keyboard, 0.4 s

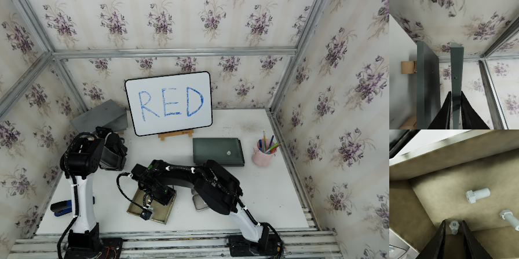R -131 842 321, 0 100 -1, -87 1 49, 26. L -472 743 635, -75 -7 66, 7 -100 -3, 12. Camera 863, 0 76 65, 100 0 0

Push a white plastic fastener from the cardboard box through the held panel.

R> a1 w1 x26 L> x12
